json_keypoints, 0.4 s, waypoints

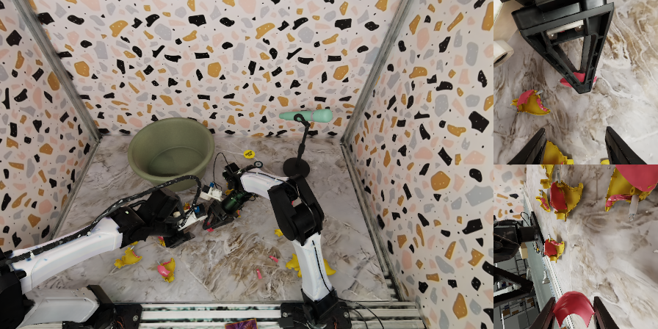R 254 20 73, -46 69 -56, 40 -40 -83, 36. L 227 83 111, 36 -42 -83, -90 -40 -19, 57. Camera -161 -72 876, 65 -4 -76, -2 -100 3
{"right": {"points": [309.3, -63.1, 139.8, 243.3, 31.5, 96.3, 265.5, 9.1, 50.1]}, "left": {"points": [183.5, 133.4, 210.5, 192.1, 67.4, 103.6, 261.0, 97.7, 117.8]}}

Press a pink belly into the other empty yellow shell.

{"right": {"points": [312.4, -59.9, 137.3, 252.8, 29.9, 83.7, 260.3, 22.6, 66.7]}, "left": {"points": [187.5, 122.0, 205.8, 199.5, 48.8, 104.0, 268.9, 76.0, 121.4]}}
